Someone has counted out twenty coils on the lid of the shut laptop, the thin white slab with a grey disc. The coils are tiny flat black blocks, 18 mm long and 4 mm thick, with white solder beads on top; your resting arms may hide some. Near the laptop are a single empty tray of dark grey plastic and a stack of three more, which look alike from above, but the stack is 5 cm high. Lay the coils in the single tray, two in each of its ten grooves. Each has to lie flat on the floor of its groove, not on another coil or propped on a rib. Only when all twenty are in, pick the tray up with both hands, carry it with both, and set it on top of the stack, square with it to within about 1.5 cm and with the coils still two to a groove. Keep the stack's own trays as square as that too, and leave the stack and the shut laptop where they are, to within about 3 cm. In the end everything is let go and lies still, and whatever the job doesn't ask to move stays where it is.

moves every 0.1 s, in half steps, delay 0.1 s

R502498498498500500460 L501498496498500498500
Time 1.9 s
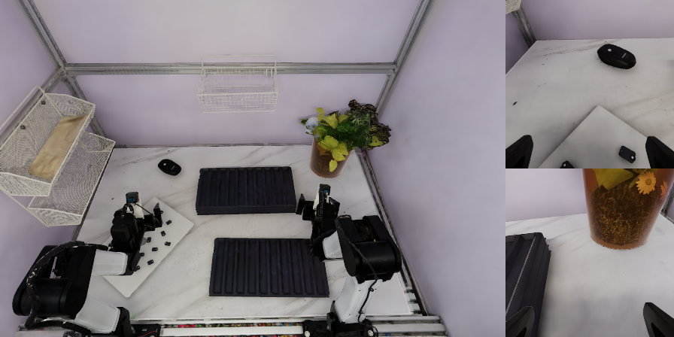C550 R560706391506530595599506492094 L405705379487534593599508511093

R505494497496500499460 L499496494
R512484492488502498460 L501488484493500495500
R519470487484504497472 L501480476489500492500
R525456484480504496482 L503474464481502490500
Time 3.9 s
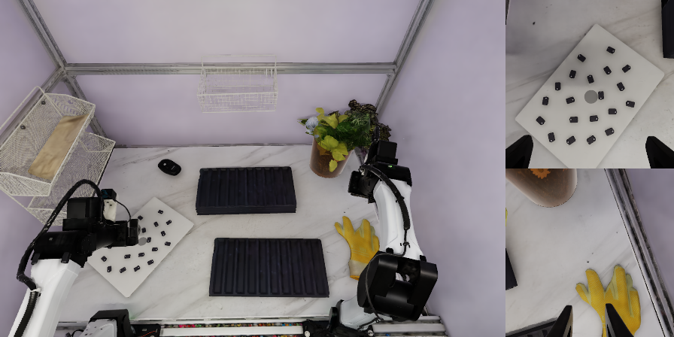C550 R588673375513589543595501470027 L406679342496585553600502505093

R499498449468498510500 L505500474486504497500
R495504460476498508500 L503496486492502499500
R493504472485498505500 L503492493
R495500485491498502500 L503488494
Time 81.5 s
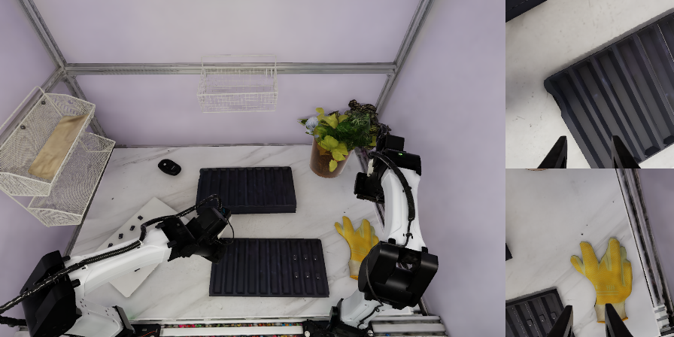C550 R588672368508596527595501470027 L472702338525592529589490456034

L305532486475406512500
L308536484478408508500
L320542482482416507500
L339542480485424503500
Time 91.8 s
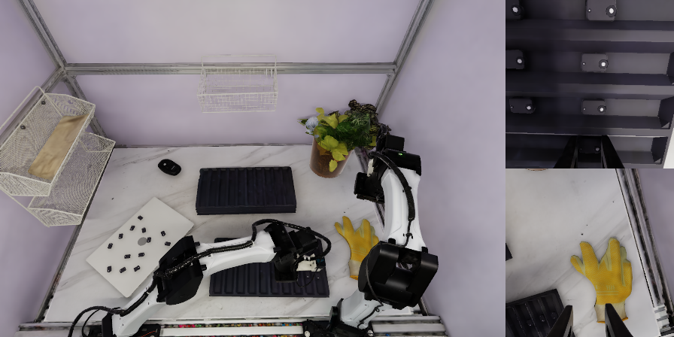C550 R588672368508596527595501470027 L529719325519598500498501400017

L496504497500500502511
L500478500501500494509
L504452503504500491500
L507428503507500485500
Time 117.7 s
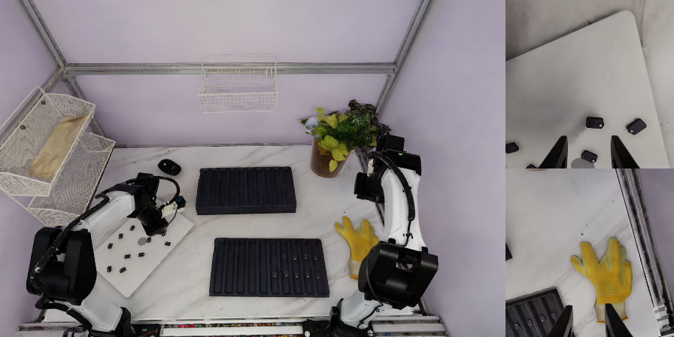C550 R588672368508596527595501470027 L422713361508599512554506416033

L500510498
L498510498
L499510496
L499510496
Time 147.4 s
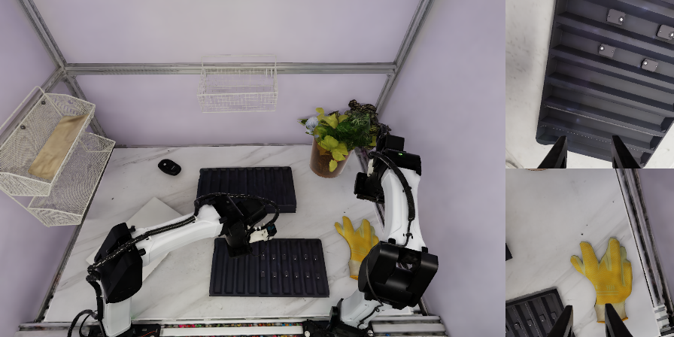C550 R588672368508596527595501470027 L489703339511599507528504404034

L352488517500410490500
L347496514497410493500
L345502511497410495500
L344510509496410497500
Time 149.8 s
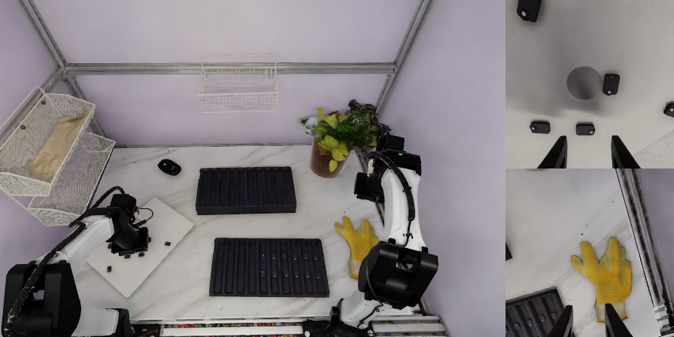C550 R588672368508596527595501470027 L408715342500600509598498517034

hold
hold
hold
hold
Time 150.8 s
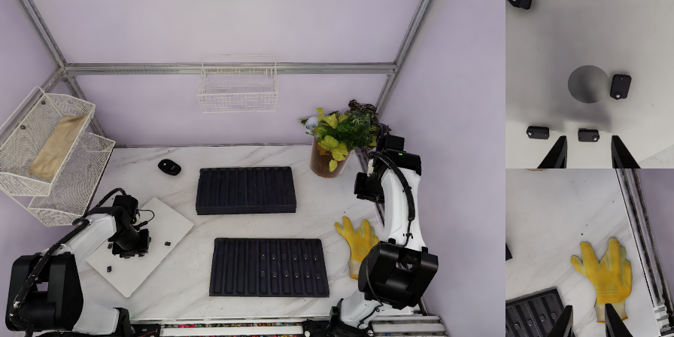C550 R588672368508596527595501470027 L408718341500600503598500518034

L501512496494502499500
L500502500
hold
hold
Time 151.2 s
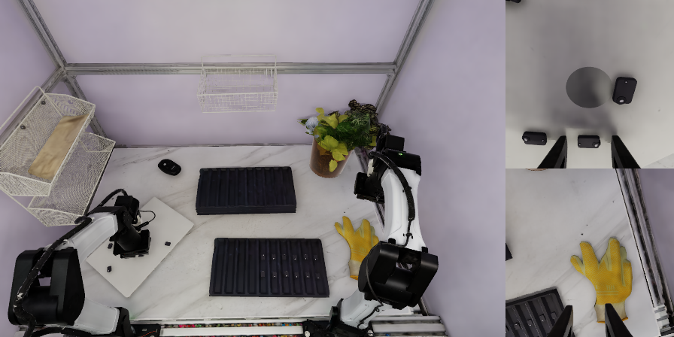C550 R588672368508596527595501470027 L408720341500600501598500518034

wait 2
L500500500498502500475
L500500500500502500475
L500482508508500500487
L501466514516500499493
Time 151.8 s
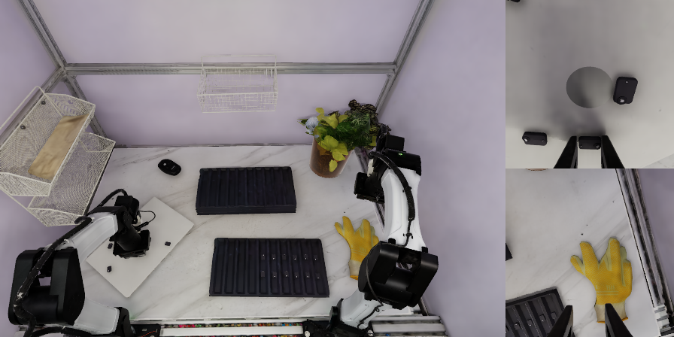C550 R588672368508596527595501470027 L408720341500600501598500518017

L513448515524506501493
L526434515529514499493
L561440501520532500490
L594452489508548500490
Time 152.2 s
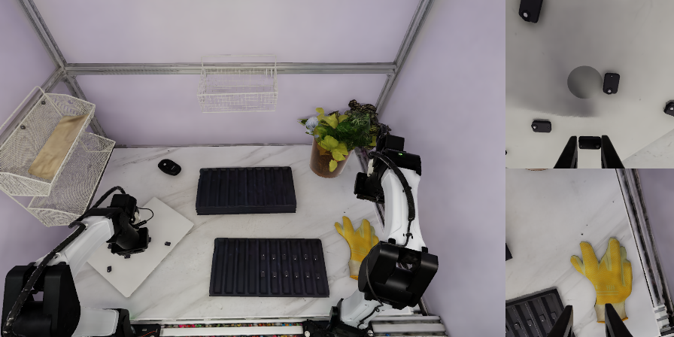C550 R588672368508596527595501470027 L410713342500599511599499514017

L623466476502564500490
L634474470500572500490
L642478468500578502490
L646480469500580502490
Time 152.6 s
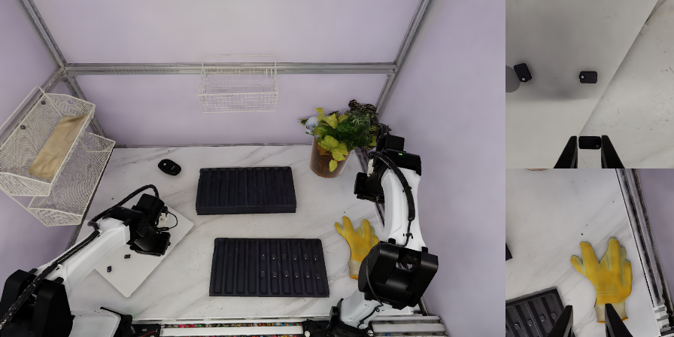C550 R588672368508596527595501470027 L430708339504599511598499478017

L652488472500584502490
L654494470500586502490
L656500470504586503490
L660502473506588499490
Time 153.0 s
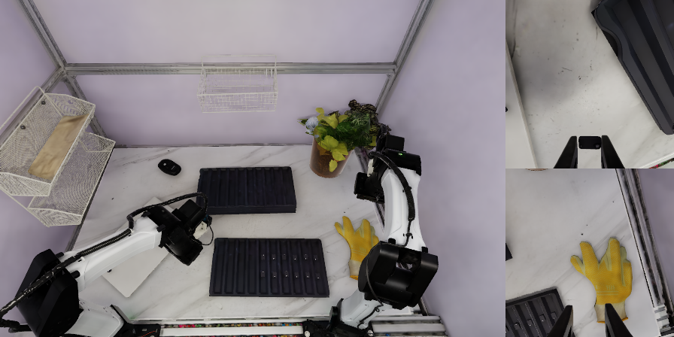C550 R588672368508596527595501470027 L455707334507600507577500436017

L659508475506588499490
L659512477506590499490
L648518479506584501490
L637522477506580501490
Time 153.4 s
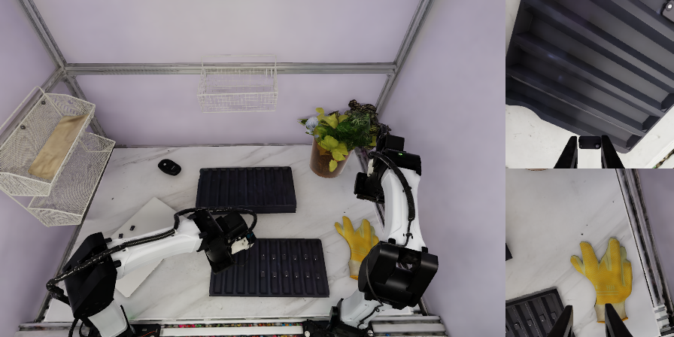C550 R588672368508596527595501470027 L481709329508600505539501408017

L605524481504566503490
L581524483501554504490
L545520486501538506490
L527516487499526506490
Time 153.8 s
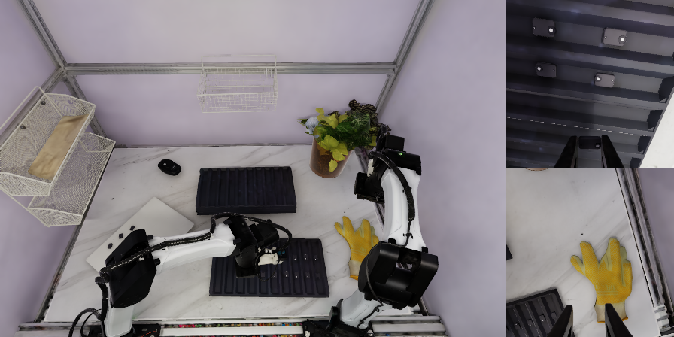C550 R588672368508596527595501470027 L499713327508600504507503400017

L510508488499516504490
L508504491500508502490
L505502493
L505502493
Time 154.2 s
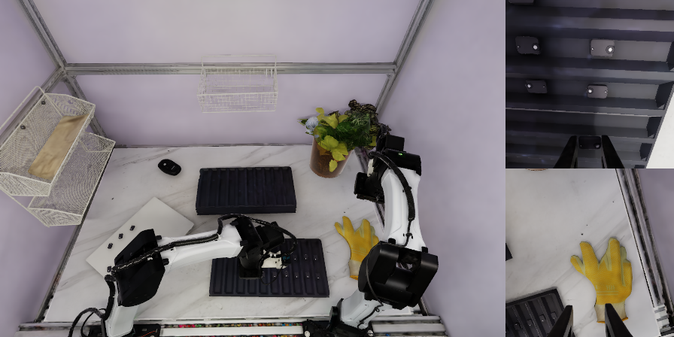C550 R588672368508596527595501470027 L500714327506600503500503400017

L507502493
L507502493
L507502495
L505502497
hold
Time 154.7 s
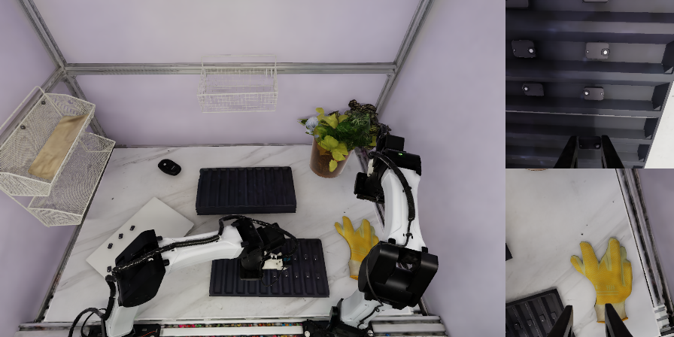C550 R588672368508596527595501470027 L501714326506600503499503400017

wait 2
L500512500497500504490
L500526500497500506490
L496534497496500509490
L493536497494500509490
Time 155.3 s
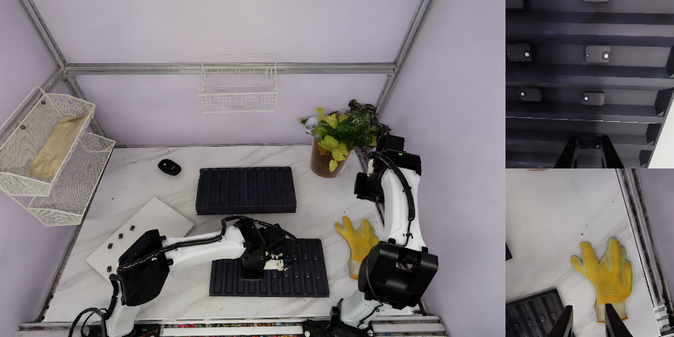C550 R588672368508596527595501470027 L501717326504600502499502400017

L494526497497500507490
L494516499
L498506500
L498504500
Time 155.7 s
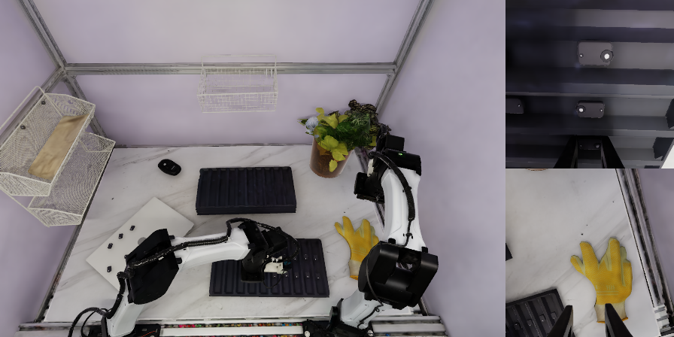C550 R588672368508596527595501470027 L500721325500600500498500400017

L498502500500500502514
L498502500500500500511
L504474503503500494508
L507448505507500487500
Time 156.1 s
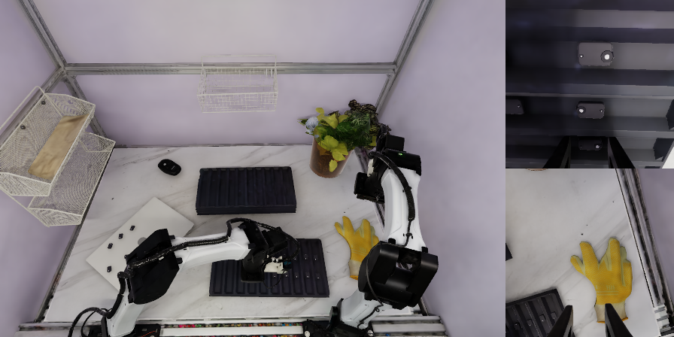C550 R588672368508596527595501470027 L500721325500600500498500400028

L502418511510496479507
L497390516513490472507
L454384528514468470500
L412402534509450475500
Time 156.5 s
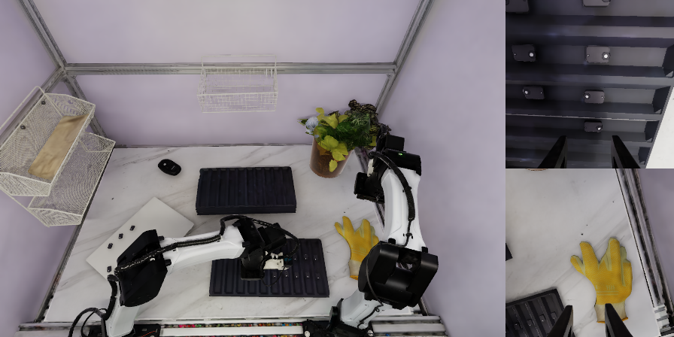C550 R588672368508596527595501470027 L501712326508600504500504400034

L364444552501424486500
L344472560496410491500
L334496558493402497500
L337506555492400499500
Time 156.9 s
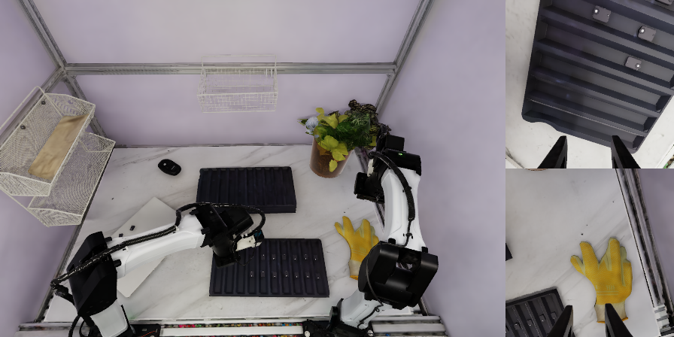C550 R588672368508596527595501470027 L479703334511599508535504406034

L341512553493400497500
L339518553494400497500
L346526552496404497500
L354528552499408496500
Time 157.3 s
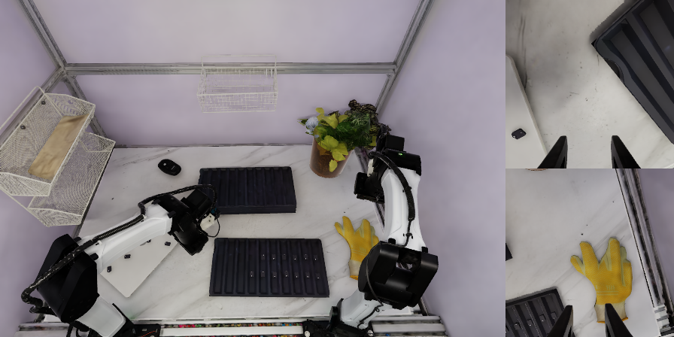C550 R588672368508596527595501470027 L452707343504600507577501437034

L380528544503422494500
L399528538505434495500
L438522527505456495500
L464518520505470497500
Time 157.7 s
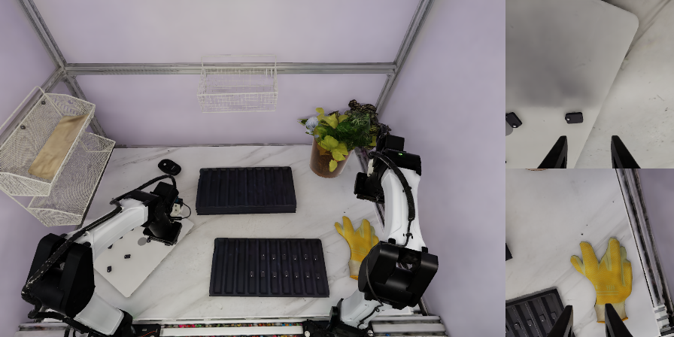C550 R588672368508596527595501470027 L431712350501600506596500474034

L486514510503484496500
L494512501500490498500
L495510495500492498500
L495508495500494498500
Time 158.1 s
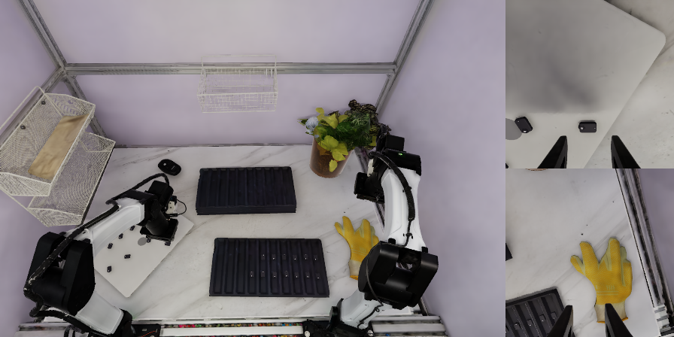C550 R588672368508596527595501470027 L429713352502600508598500480034

L495508495500494498500
L495506495
L495504495
hold
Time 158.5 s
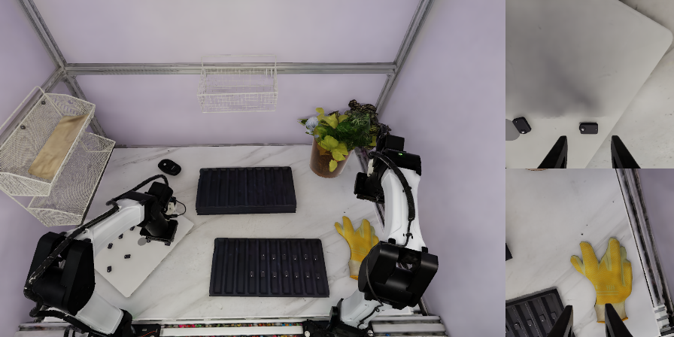C550 R588672368508596527595501470027 L428714352501600507598500481034

L500496500
L502494502
L502494502
L500494500
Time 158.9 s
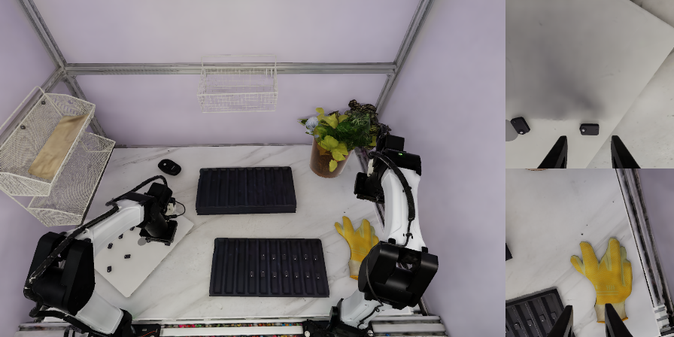C550 R588672368508596527595501470027 L428715351502600507598499483034

L500494500
hold
hold
hold
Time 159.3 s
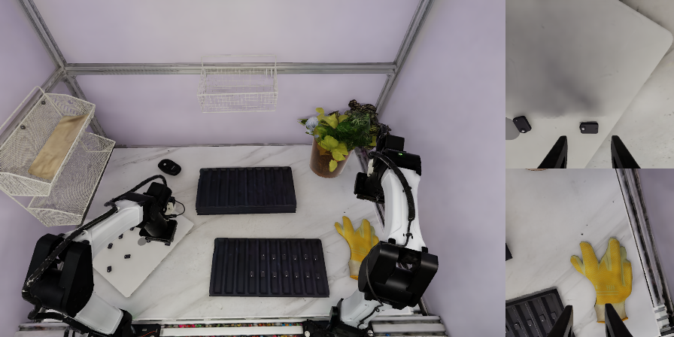C550 R588672368508596527595501470027 L428714352502600509598499483034

hold
L499514496493500503500
L499526494489500504500
L498538489485500505500
L496546487480500506500
L498540489485500505500
L497530493489500504500
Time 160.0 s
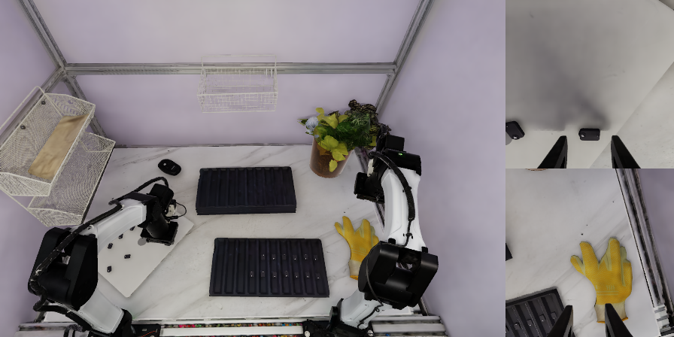C550 R588672368508596527595501470027 L428718351501600503599500483034

L500514498
L500504502498500502500
L500504500
L500504500
L500504500
L500504500
L500504500
L500504500
L500504500
hold
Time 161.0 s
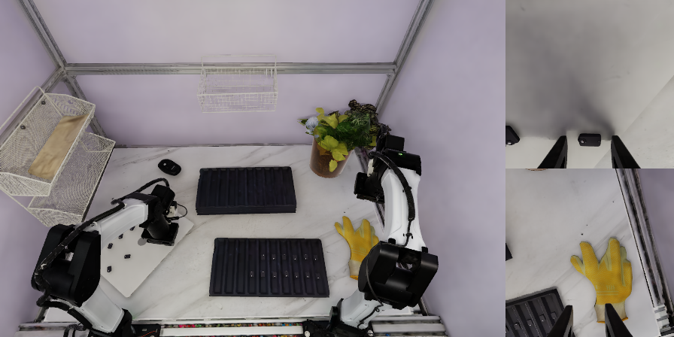C550 R588672368508596527595501470027 L428719350500600501599500483034

hold
hold
hold
hold
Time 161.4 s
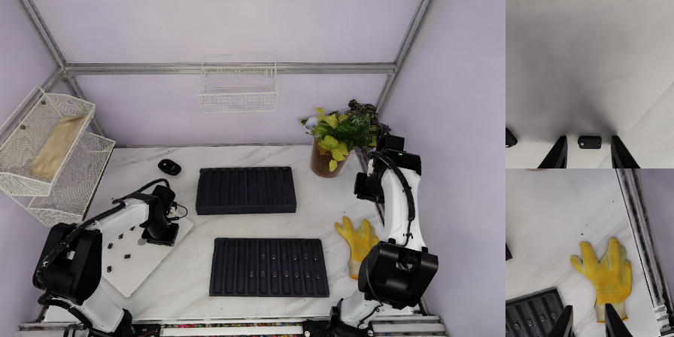C550 R588672368508596527595501470027 L428720350500600500599500483034

hold
hold
hold
L500500500500500500475
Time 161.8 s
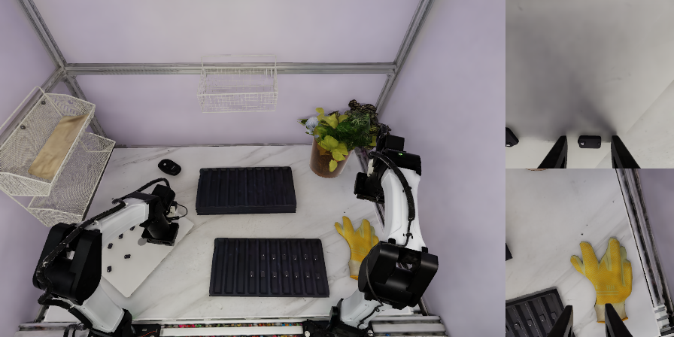C550 R588672368508596527595501470027 L428720350500600500599500483034

L500500502502500500475
L503482507509500498488
L504462513517500495493
L516444513522508494493
